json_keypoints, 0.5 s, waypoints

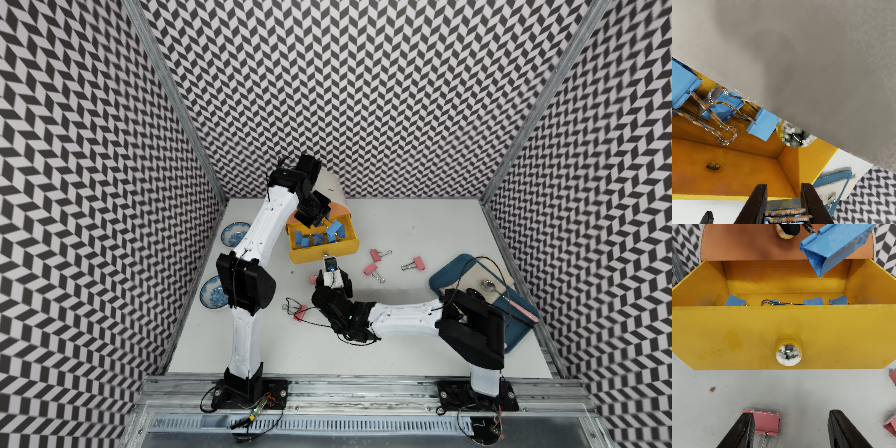R 302 95 142, 93 20 -31, 21 -98 1, 46. L 439 114 228, 26 -32 -91, 67 -61 41, 20. Camera -103 64 880, 63 1 -78, 1 -100 -1
{"right": {"points": [190.8, 70.9, 179.5, 295.3, 127.2, 142.0, 309.5, 62.3, 142.9]}, "left": {"points": [407.0, 152.2, 337.1, 452.0, 101.9, 235.9, 425.1, 126.4, 219.6]}}

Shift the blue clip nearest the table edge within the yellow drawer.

{"right": {"points": [190.8, 70.9, 179.5, 295.3, 127.2, 142.0, 309.5, 62.5, 142.9]}, "left": {"points": [410.6, 139.6, 335.9, 454.4, 105.9, 228.7, 432.1, 111.7, 220.5]}}
